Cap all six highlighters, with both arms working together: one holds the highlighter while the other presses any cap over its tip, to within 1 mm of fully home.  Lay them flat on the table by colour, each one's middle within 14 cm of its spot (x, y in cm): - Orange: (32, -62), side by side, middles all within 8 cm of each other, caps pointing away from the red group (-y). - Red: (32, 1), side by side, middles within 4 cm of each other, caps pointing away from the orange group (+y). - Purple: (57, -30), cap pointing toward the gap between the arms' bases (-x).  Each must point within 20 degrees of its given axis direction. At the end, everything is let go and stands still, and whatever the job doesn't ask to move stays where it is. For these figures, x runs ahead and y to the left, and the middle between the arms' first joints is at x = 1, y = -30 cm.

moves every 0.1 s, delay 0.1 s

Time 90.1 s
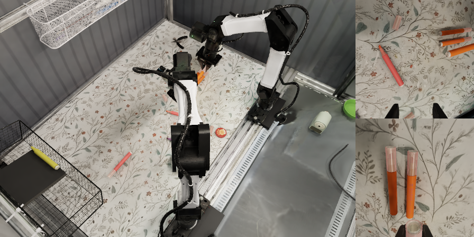C556 R537732472495600501580505441014 L506713415490592537560475576036

R526524511496502491490 L494570500475463515500
R516514503498499494490 L493554506482470515500
R512507500499499496490 L489533505490477512500
R511504499499499496490 L487520501495483510500
R512504499499499496490 L487509496497488509500
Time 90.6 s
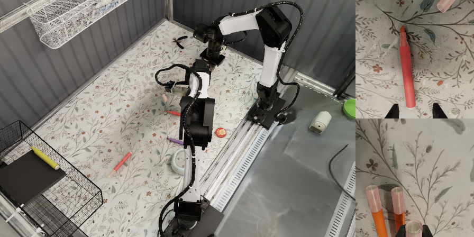C556 R539736474497600500580502440014 L508734418475596513539498592036

R513504498499500495490 L489503497498492508500
R513505498499500495490 L490501499499495507500
R511503498499500496490 L491501499499497506500
R509502498499500497490 L491502498498497506500
R506501499 L491502498498498506500
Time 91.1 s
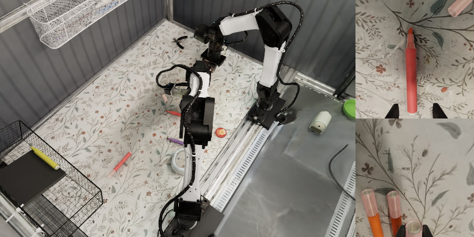C556 R541737474499600499580500440014 L506734418472595511534499594036

R504500499 L492501498498498505500
L495501499499499504500
L497500499
hold
hold
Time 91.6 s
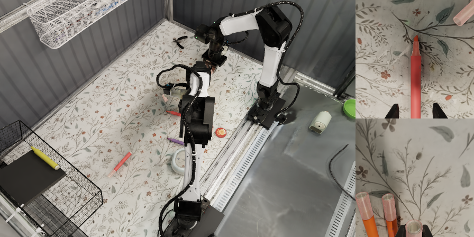C556 R542737474500600499580499441014 L505734417468594510532501595036

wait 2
R499504500 L496505502
R499508500 L490509504
R499517500 L488519505
R498524501 L488528505
R497523502 L490530503
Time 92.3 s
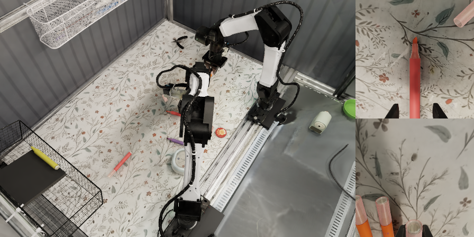C556 R543741473502600497580497441014 L503737418468594510532501595036

R495517504 L493528501
R493511506502500502490 L496520503
R493509505502500502490 L497514504
R495509503 L497511503
R497509502 L497512500
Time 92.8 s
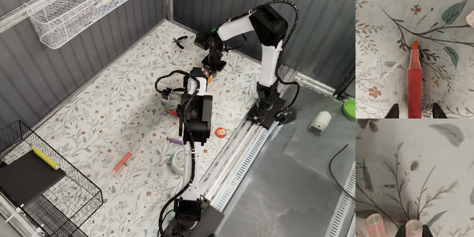C556 R543746473502600498580497441014 L502744419468594510532501595036

R497506502 L497511499
R497504502 L496510498
R497503502 L496508499
R497502502 L496507498
R498502502 L496506498
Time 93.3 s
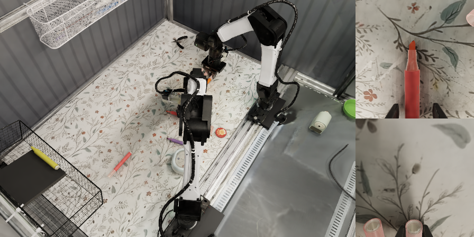C556 R543747473501600498580498440014 L502745419468594511533500595036

R498502501 L496507498
R498501501500500501514 L497505498499500499464
R499501501500500500511 L498503499500500499464
R499501500500500500509 L500502500500500499486
L501502500500500499487
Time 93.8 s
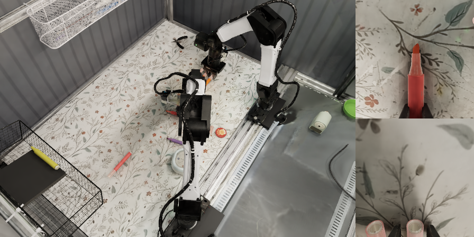C556 R542748474501600498580498440025 L501746418467594510533501594014

L501501500500500499487
L501501499500500499487
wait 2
R500496500
R499492500 L501501499
R499483500 L501496499
R499474501 L501490499
R499460500501498501500 L501474499
R500449499501496501500 L501458499500501499490
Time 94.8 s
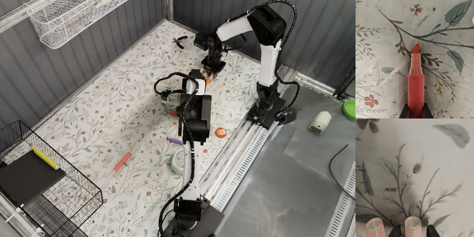C556 R542745474502600497580497441025 L501746418468594510533502594014

R495449496501483501514 L501438500505511498490
R490456494501470501514 L501421502512521497490
R484472488500454500508 L502419491517531494490
R479482483499442500500 L504425484521538491490
R474488482499435500500 L505450475519543488490
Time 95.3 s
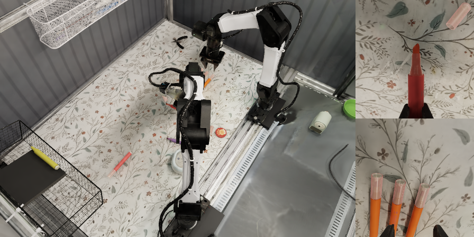C556 R537732472501600499596499473038 L500727412477595523553492584014

R471493483500432500500 L506470473517546486490
R469496483500430500500 L507481476518547485490
R469495483500429500500 L508483479520548484490
R468494484500429500500 L507479481521547483490
R468494485500428501500 L505475480521545483490
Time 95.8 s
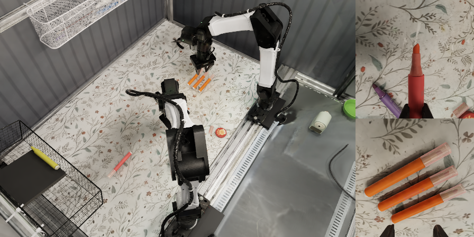C556 R526731466502600499584499554038 L497726394513593535581470550014

R469494484500428500500 L502476485517537485490
R469494483499428500500 L501479486513529488490
R468494483499428500500 L506482491510521491490
R469494482499428500500 L509483497508516493490
R470495482499428500500 L510484503507511495490
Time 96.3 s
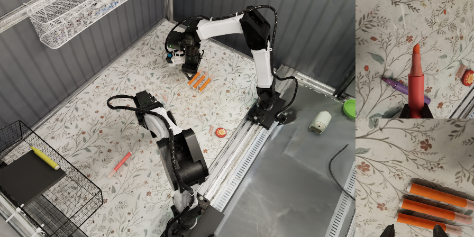C556 R513731460502600500513499599038 L494723387536585537586454522014

R470495481499428500500 L508485506506507496490
R470495481499428500500 L505484508506504498490
R471495480498427500500 L504484508505503498490
R471495480498427499500 L503484508505502498490
R472496480498427499500 L503486508504502499490
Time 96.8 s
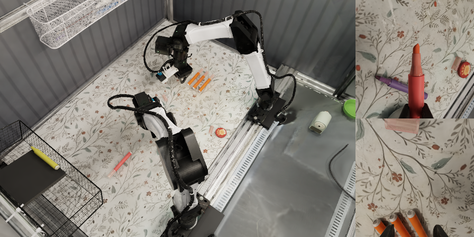C556 R500731455501600502432499574038 L495722387540583537586451516014

R473497479498428498500 L502492504503501499490
R474498478498428498500 L502496501
R476501479498435498500 L502498500
R479505480499442498500
R487508483498458497500
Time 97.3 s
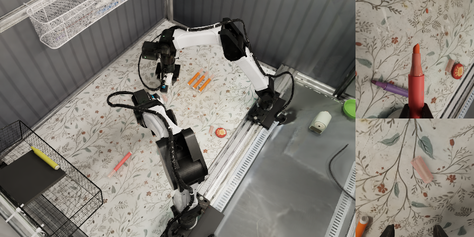C556 R487733449499600502400499501038 L496720389542582539585450514014

R492509487498470497500
R498505491498482498500
R500501493498490499500
R500497493498494499500
R500497493498496500500
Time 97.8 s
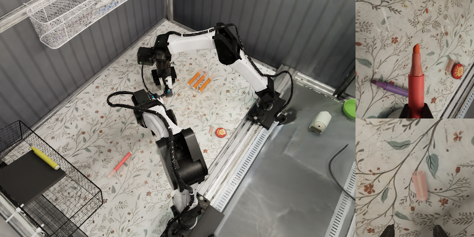C556 R485736448501600502403501477038 L496720389542582539585450514014

R500497493498497500500
R501497493
R501497494
R501497495
R501497496
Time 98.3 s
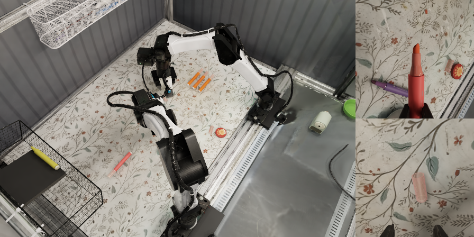C556 R485736447501600502403501475038 L496719389542582539585450514014

R501497497
R500497498
R499497499
R499497500
R499498500
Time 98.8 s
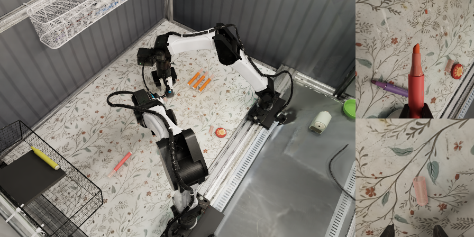C556 R485736446501600500403501475038 L496719389542582539585450514014

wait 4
R498504495
R496510490 L500501498
R495518488 L500501496
R497525490 L501501495
R500524495 L501500492
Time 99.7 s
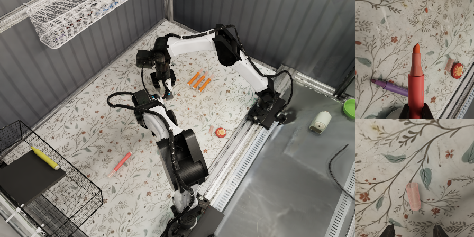C556 R484737442500600501404500473038 L496720388542582539585450514014

R500519500 L501500490
R500514502 L501500487
R501513501 L501500485
R502513501 L502500481
R503513501500501497500 L503500478
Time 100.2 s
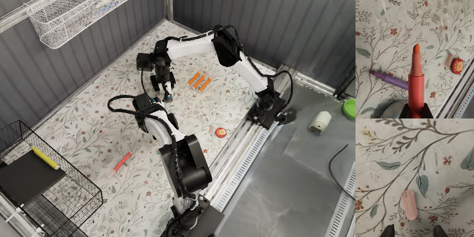C556 R483739442498600501404499474038 L497719383541582540585450514014

R503513501500501497500 L503501474
R504511501 L504501472
R502511501 L505501472
R501511501 L506501474
R499512501 L506501477
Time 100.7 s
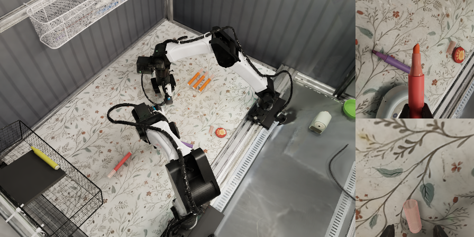C556 R484743442501600500403501474038 L498719373540582541586451515014

R499513501 L506502479499502498490
R498510501 L505502482499502498490
R498507502 L505502484499502498490
R498504502 L505501489499502498490
R498502501 L505501492499502497490
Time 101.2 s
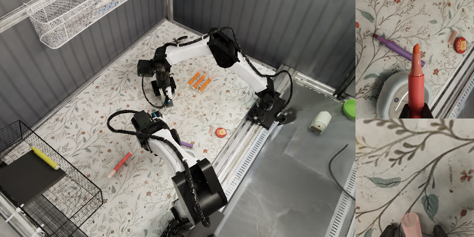C556 R484748442501600500403501474038 L498719367539582541586452515014

L504501498499502497490
L503502503499502497490
L502502509499502497490
L500501514499501497490
R500500501500500500462 L498500521
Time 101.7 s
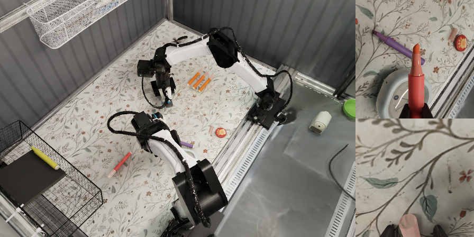C556 R484748442501600500403501474038 L498720367540583539586451515014

R500500501500500500462 L496496528
R501500501500500499485 L495496532
R501499500500499499487 L495497535
R501500500500499499487 L494498536
R501500500500499499487 L494498537
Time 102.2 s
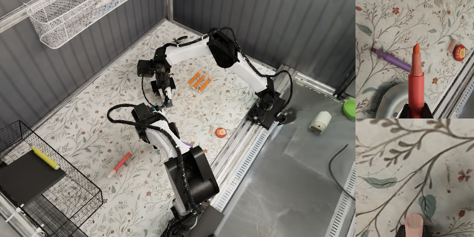C556 R484748442500600500403501475014 L497720377541582539585450515014

R501494500 L493498536
R501488500 L494498535
R501473501 L494499531
R499458501500500502490 L495500529
R495444505500500508490 L495501525
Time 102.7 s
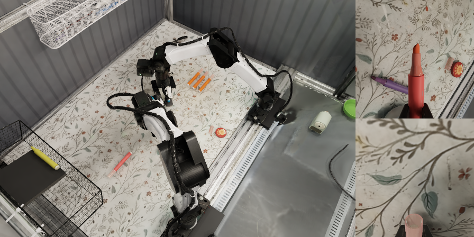C556 R484744442502600500403502475014 L495719389542582540585450515014

R493434507499501514490 L496501523
R488428515497501525490 L496501519
R480423523495502534490 L496501517
R482438526495502538490 L497501513
R480454524495501540490 L497502510
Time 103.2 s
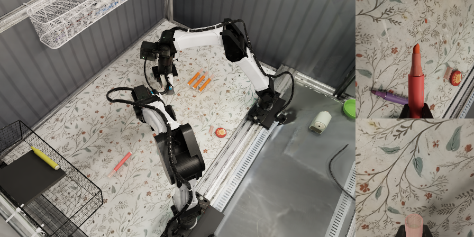C556 R483726448482598497404481479014 L495719394542582540585449515014

R481468508495501540490 L498502508
R478469496495501542490 L498502508
R478463477494502544490 L498502507
R478456464493504546490 L498502507
R482456449493504546490 L498502505
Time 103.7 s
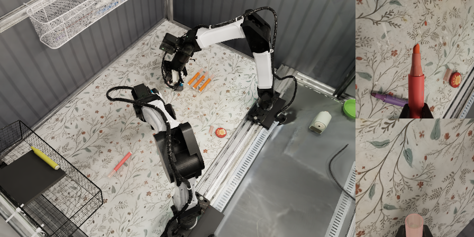C556 R489727446452587492414451486014 L495719395542582540585449515014

R485459436493502545490 L499502503
R491466442494502538490 L499501502
R494471455495504531490
R487466477497506527490
R483463490498506524490
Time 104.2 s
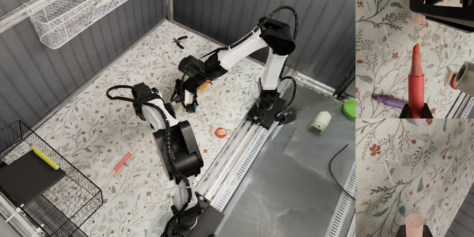C556 R495731421433573486429431487014 L494720396541582540585450515014

R479460500498506521490
R481461503499505518490
R484464503499504516490
R487467502499503514490
R487468501499502514490
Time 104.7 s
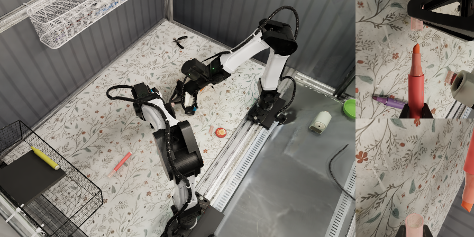C556 R493729421428568488433427490014 L494720396541582540585450515014

R488468501499502514490
R489472501499501512490
R491481500499501509490
R494490500500500505490
R497496500
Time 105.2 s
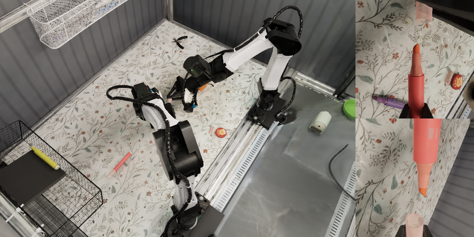C556 R490721422421560489441420492014 L494720396541582540585450515014

hold
hold
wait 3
R500502498
R500502496
R500502493499499500490
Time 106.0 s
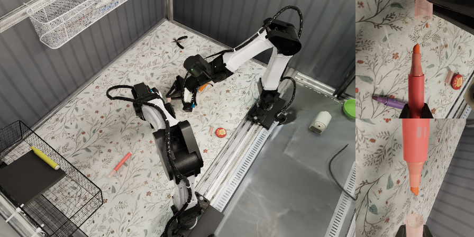C556 R489720421420559489442419491014 L494720396541582540585450515014

R499503491
R499503491498499500490
R498504493
R498505495498499499490
R499506495
